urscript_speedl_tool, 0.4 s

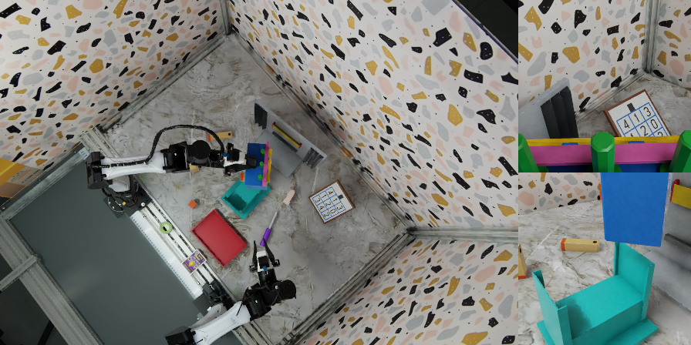R 4 1276 -46, -22 17 96, 97 -1 22, 28. L -20 1155 214, 98 18 -8, -9 2 -100, 22. Camera 1508, 0 99 16, 100 0 0

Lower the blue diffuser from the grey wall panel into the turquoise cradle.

speedl(in_tool([0.000, 0.000, 0.000, 0.00, 0.00, 0.00]), a=5) # right
rq_move(180) # right
speedl(in_tool([0.002, 0.060, -0.043, -1.02, -0.05, 0.20]), a=5) # left
rq_move(255) # left
